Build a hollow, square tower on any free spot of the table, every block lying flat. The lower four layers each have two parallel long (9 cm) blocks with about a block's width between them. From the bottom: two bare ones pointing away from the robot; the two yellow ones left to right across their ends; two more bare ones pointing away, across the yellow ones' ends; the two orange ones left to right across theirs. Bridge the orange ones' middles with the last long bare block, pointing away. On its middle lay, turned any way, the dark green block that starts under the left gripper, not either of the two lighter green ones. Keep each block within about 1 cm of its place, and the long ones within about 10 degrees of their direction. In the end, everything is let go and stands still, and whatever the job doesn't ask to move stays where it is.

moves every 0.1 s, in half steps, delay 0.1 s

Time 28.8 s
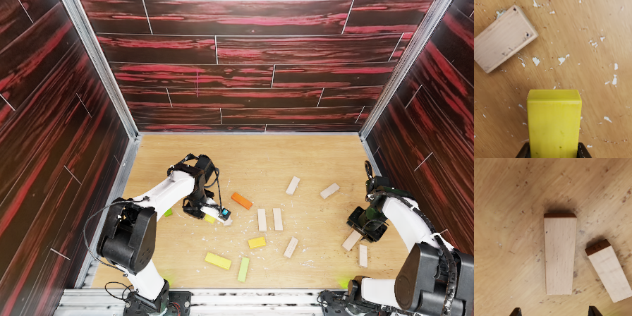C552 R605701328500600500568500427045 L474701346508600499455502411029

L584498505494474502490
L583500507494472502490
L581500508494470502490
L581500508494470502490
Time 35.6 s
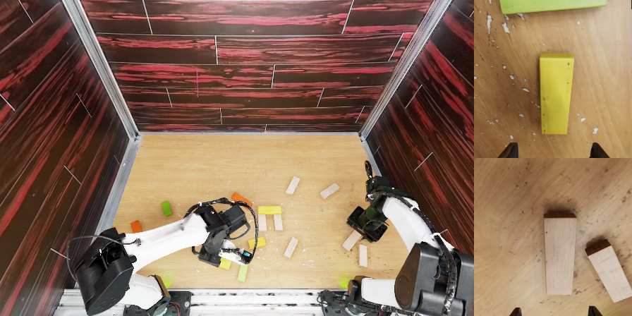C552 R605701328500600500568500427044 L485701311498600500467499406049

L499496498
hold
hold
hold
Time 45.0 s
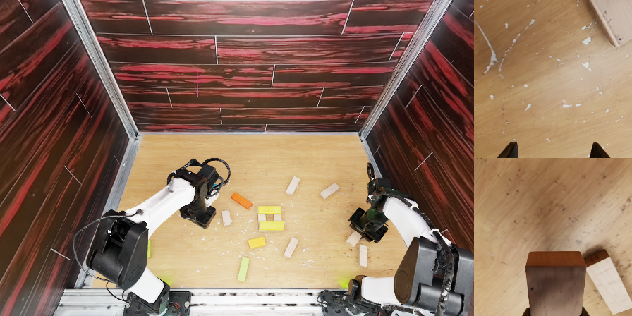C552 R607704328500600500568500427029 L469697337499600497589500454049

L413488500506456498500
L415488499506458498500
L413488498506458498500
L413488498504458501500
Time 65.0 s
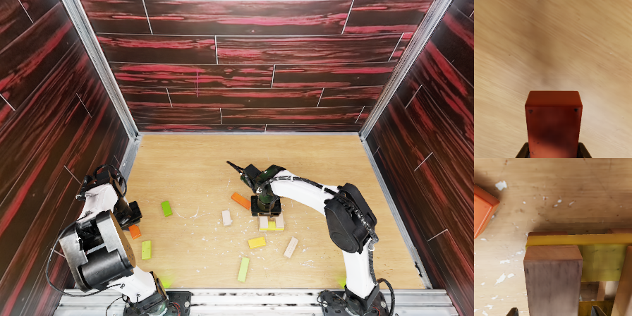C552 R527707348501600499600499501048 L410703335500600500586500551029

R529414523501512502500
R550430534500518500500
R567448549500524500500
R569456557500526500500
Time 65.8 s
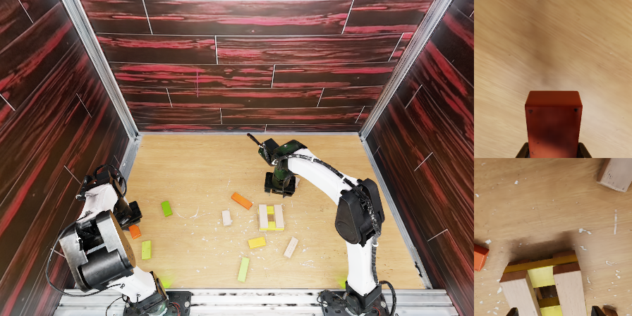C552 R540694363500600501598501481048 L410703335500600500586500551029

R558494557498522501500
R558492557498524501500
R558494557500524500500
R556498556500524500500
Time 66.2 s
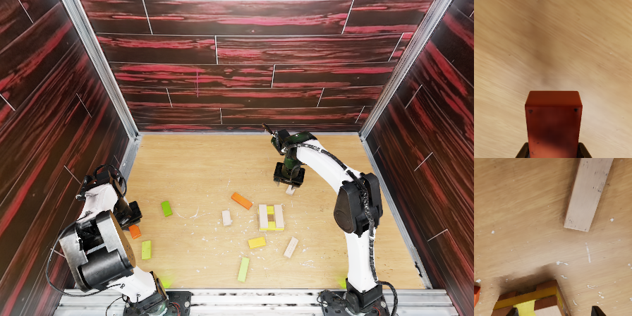C552 R549695373500600501595500469048 L410703335500600500586500551029

R538498535498518501500
R532502529498516501500
R527504526498514501500
R526506528500516500500
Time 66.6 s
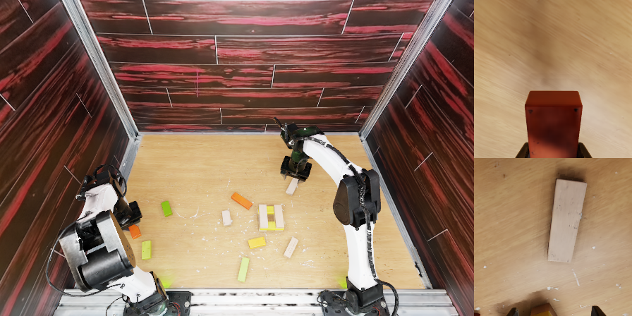C552 R556696380500600500592500461048 L410703335500600500586500551029

R528506528500516500500
R519500518500512500500
R512502513501510502500
R507502511501510502500
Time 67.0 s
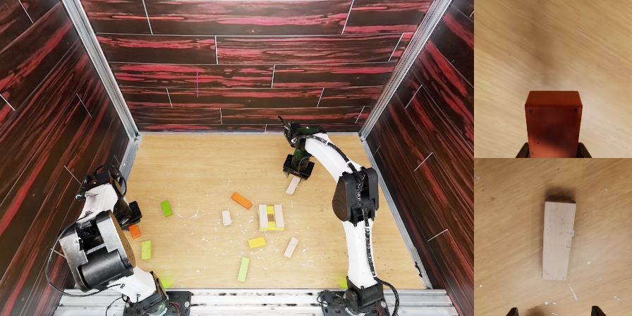C552 R559699383500600500590499457048 L410703335500600500586500551029

R509506510501512502500
R509512512502512501500
R510514514502512501500
R509518510501512502500
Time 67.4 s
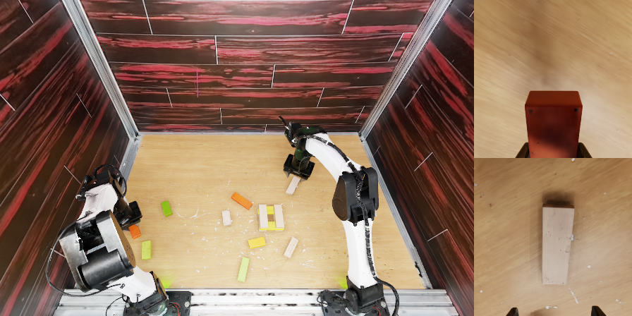C552 R560700384500600500589500454048 L410703335500600500586500551029

R508514508500510500500
R507510504498508501500
R507508502498508501500
R507504502498506501500
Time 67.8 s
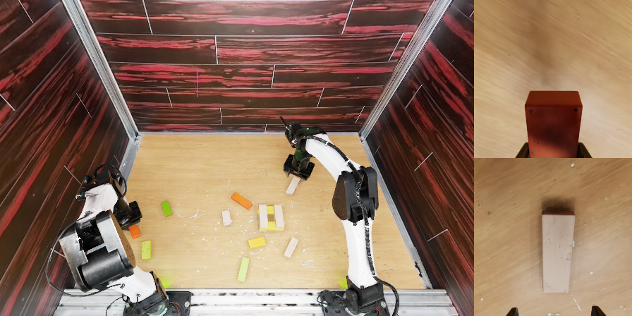C552 R560701385500600501588500453048 L410703335500600500586500551029

R507502502500506500500
R507502502500506500500
R505502503
R504502501
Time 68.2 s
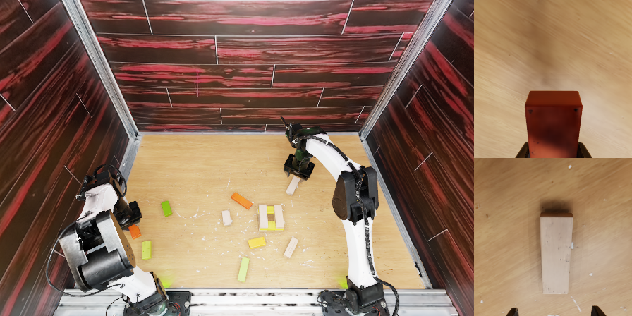C552 R561701385500600501587500451048 L410703335500600500586500551029

hold
hold
hold
hold
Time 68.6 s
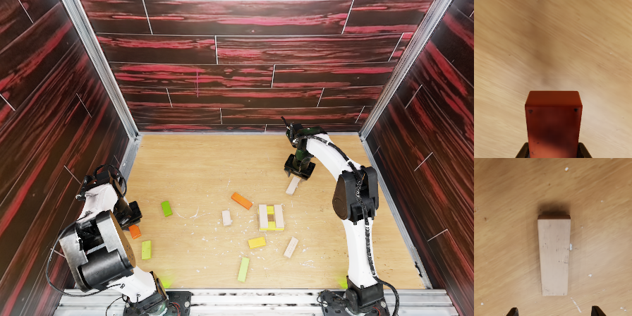C552 R561702385500600501587500450048 L410703335500600500586500551029

L506482500498510501490
L513462501498520501490
L534448504500532500490
L553436507501540502490
L576448505500544500490
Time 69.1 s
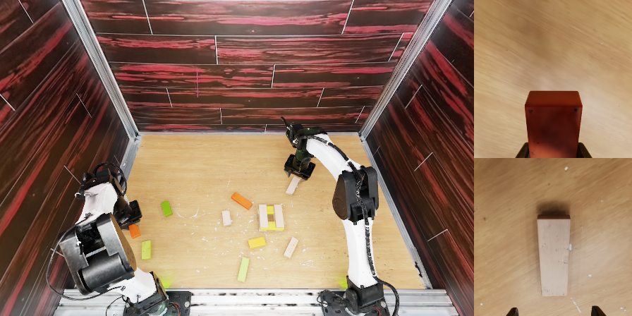C552 R561702385500600500587500450048 L412699335500600500590500544029

L585462501498544501490
L584480499496542499490
L586488498496542499490
L586496496494542500490
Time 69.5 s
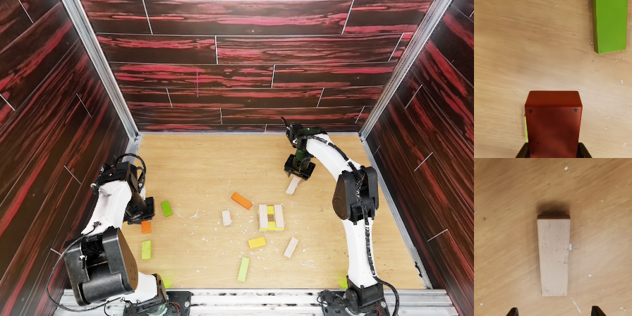C552 R561702385500600500587500450048 L426693337500600502598500521029

L587500494494540500490
L585502492494540502490
L585502492496540501490
L583500495496538501490
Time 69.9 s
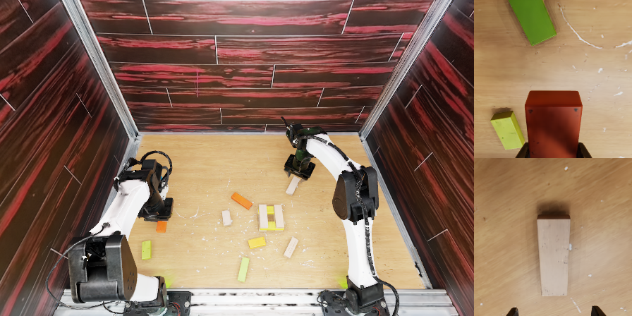C552 R561702385500600500587500450048 L440692338500600501600500497029

L584500497496538501490
L582500499499538502490
L583500503499538502490
L584500507499538502490
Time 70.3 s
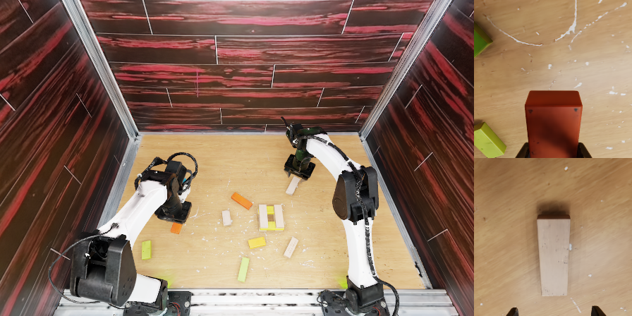C552 R561702385500600500587500450048 L454693336501600501597500474029

L586498513499536502490
L587496515501538502490
L588498514501538502490
L588498512501540502490
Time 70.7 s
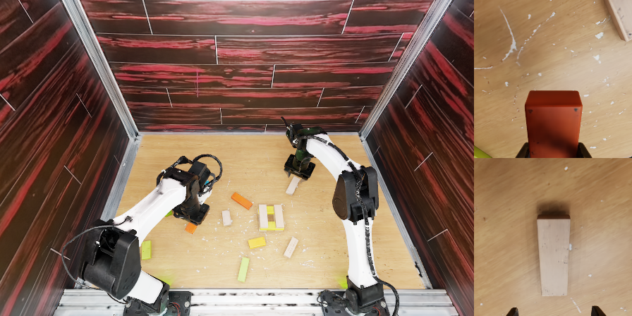C552 R561702385500600500587500450048 L468693336501600500589499454029

L588498512501540502490
L590498512501542502490
L590500512501542502490
L589500508499542502490
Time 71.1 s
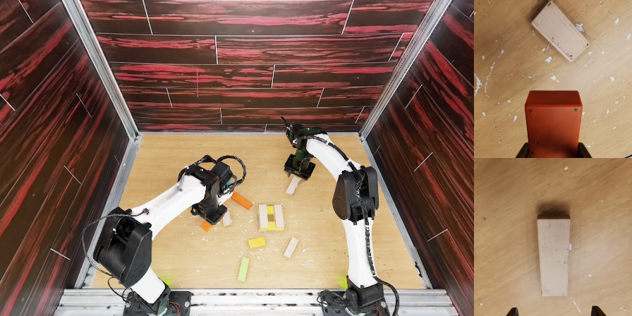C552 R561702385500600500587500450048 L483692337501600500577499436029

L588502506499542502490
L586502504499544502490
L588502504499544504490
L587504502499544504490
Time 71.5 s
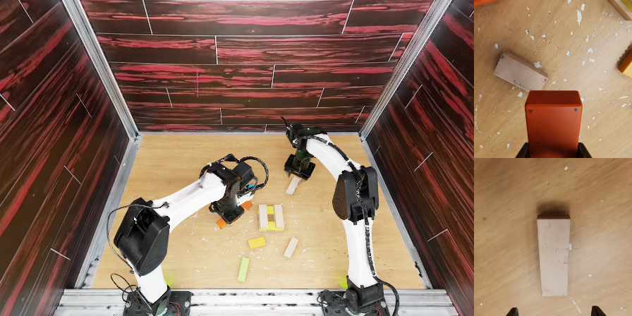C552 R561702385500600500587500450048 L497692339502600501562500421029

L587504502499546504490
L585506501497546505490
L585506501498546507490
L584506499498546507490
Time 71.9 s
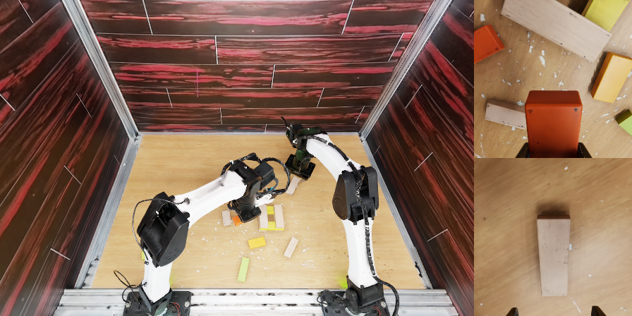C552 R561702385500600500587500450048 L511691340502600501543500409029

L583508495498546507490
L581514493498546507490
L580520496498546507490
L567540495496546509490
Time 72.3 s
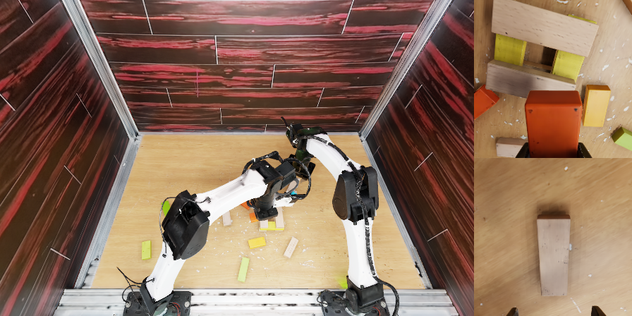C552 R561702385500600500587500450049 L526691341503600502522501402029

L556558492496544509490
L530566490496532509490
L514566490496520507490
L509550496499512504490
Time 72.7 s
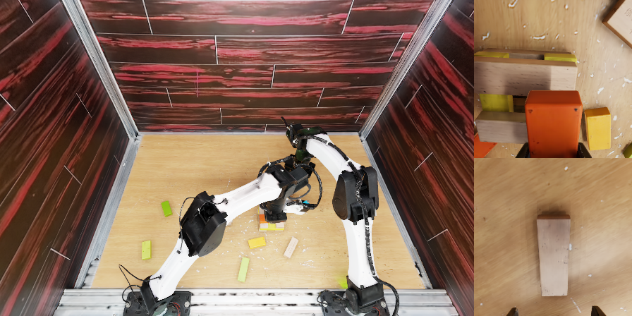C552 R561702385500600500587500450049 L533697340501600500503500400029

L507544496499506502490
L510534497
L508528498
L507524496
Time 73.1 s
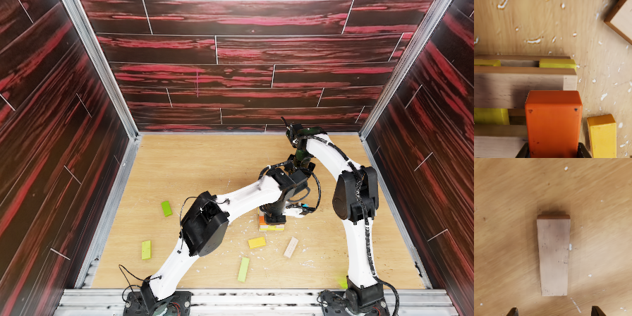C552 R561702385500600500587500450049 L533701340501600500501500400029

L505522495
L503522495497504505490
L502522493497504505490
L502522493497504505490
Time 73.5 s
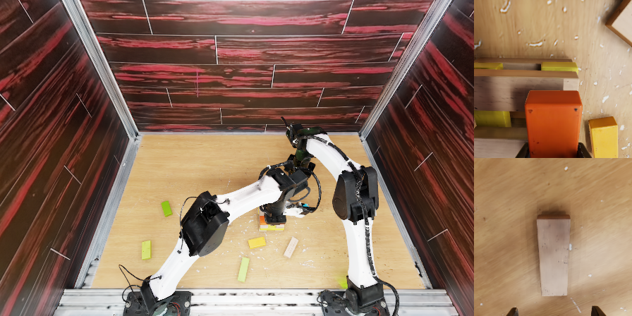C552 R561702385500600500587500450049 L534701341501600500501500400029

L503516495
L503508497501502502522
L504502499500500500522
L502470501502500499516
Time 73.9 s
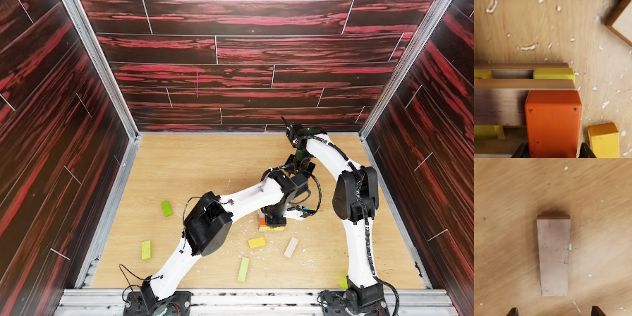C552 R561702385500600500587500450049 L534704340499600499499499400041

L501440502
L494418508
L484410510500504500500
L457434524498514501500
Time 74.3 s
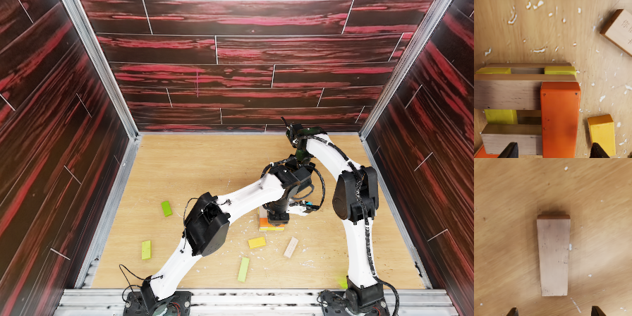C552 R561702385500600500587500450049 L536695341503600502499502400049

L435458536494524502500
L418478550494530500500
L416474559497534495500
L424470557497538490500
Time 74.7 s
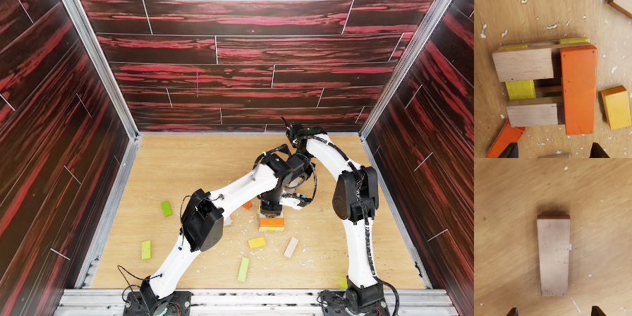C552 R561702385500600500587500450049 L529692347501600499488499401049

L436460556500542484500
L442462554501542481500
L442468554499542482500
L442478554499542482500
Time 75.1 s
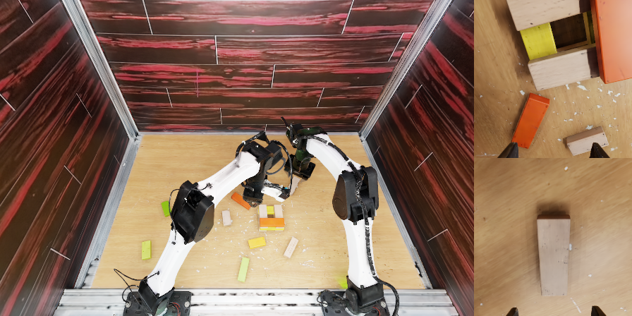C552 R561702385500600500587500450049 L517692358503600496472497404049

L445484552499542482500
L465486534500534485500
L476498525498530486500
L485508521499528488500
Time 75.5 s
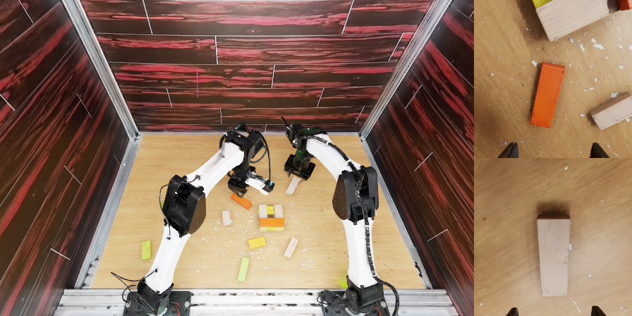C552 R561702385500600500587500450049 L508692366507600494456498410049

L485516521497524488500
L484522517496520491500
L483528513494514491500
L489528505492512494500
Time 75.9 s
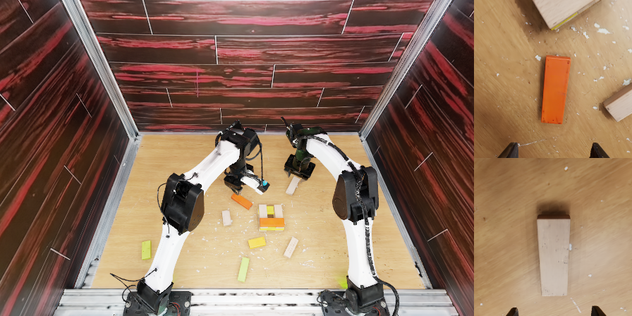C552 R561702385500600500587500450049 L506694369510599494446501416049

L494526500492510494500
L498524499492510494500
L496522499492508494500
L494522500492506494500
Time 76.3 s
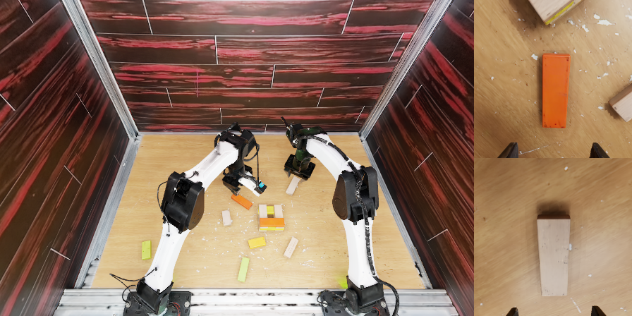C552 R561702385500600500587500450049 L505697370511599492440500420049

L491518498493504496500
L493514498493502496500
L495508495495500495500
L495506495495498495500
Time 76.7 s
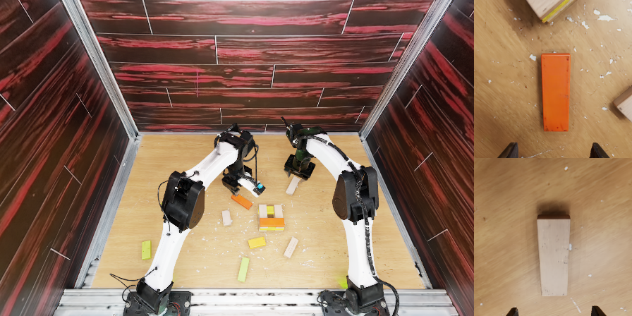C552 R561702385500600500587500450049 L505699371511599492438500422049

L495506495493498496500
L495500497495498495500
L495498497495498497500
L497498497
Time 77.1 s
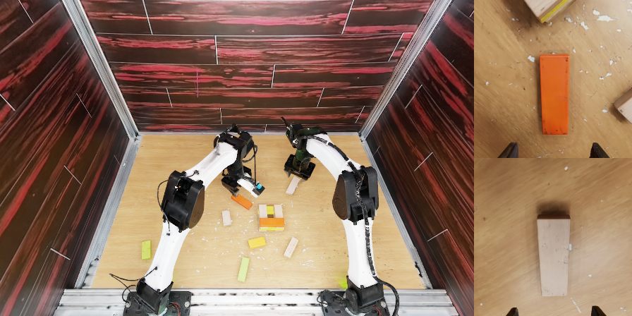C552 R561702385500600500587500450049 L505700371512599490438500422049

L498500494
L498500494
hold
hold
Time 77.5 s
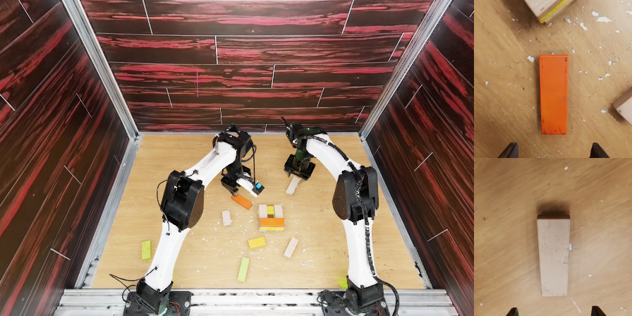C552 R561702385500600500587500450049 L504700370513599489438500421049

hold
hold
hold
hold
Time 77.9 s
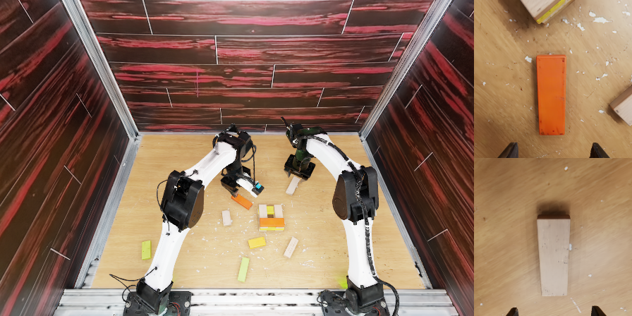C552 R561702385500600500587500450049 L504700370513599489438499421049

L513512493
L523526486
L527550485
L528566489
L527568499505498497500
L522566507507496496500
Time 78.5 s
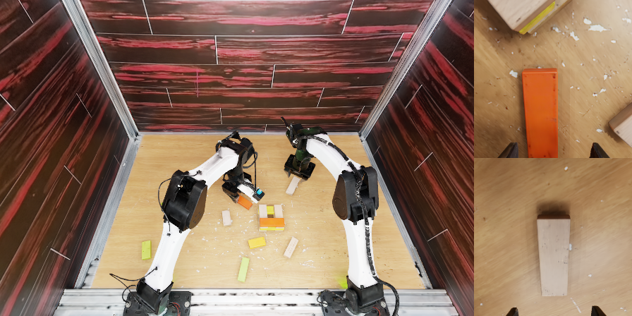C552 R561702385500600500587500450049 L505707367511598486438496422049

L518548514507496496500
L516534512507496496500
L515518511505496497500
L512510505
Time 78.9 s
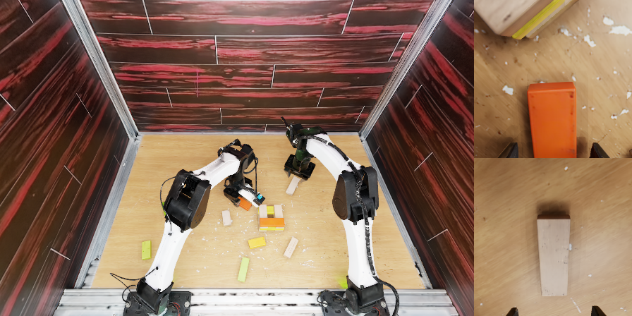C552 R561702385500600500587500450049 L506714367512598487438498422049

L512506505
L509506504
L509506502
L509506502
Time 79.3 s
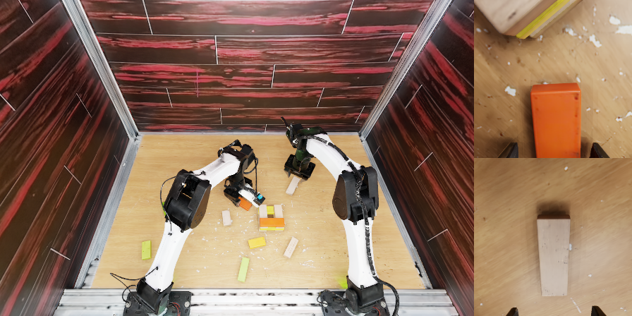C552 R561702385500600500587500450049 L506715368513598488438498421049

L508506500502498499469
L506506498502500499469
L503476497500500500482
L501446498500500500490
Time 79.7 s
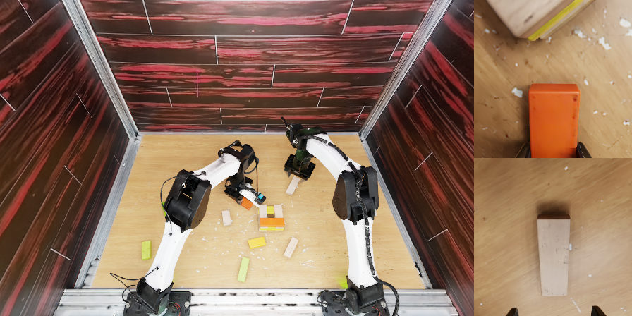C552 R561702385500600500587500450049 L507715368514598489439500420029

L501424498500500500490
L502408499502502499490
L499426496
L496448493
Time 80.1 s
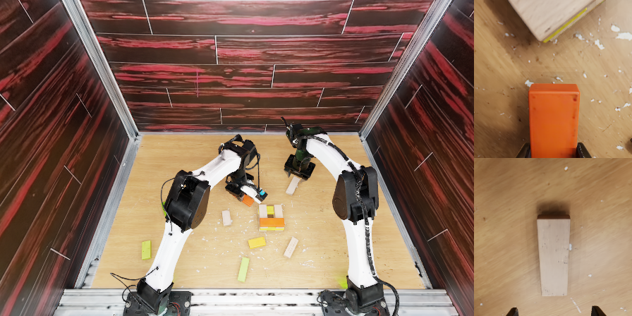C552 R561702385500600500587500450049 L508708369513599489439500420029

L494462491
L497464497
L500464500
L501464502
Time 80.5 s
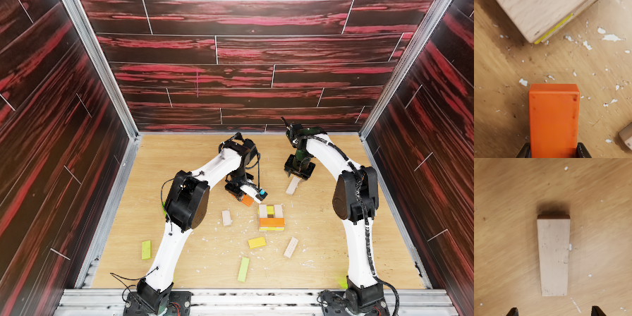C552 R561702385500600500587500450049 L507707367512598487439497421029

L501468504505500497490
L501472504
L501476504
L501482504
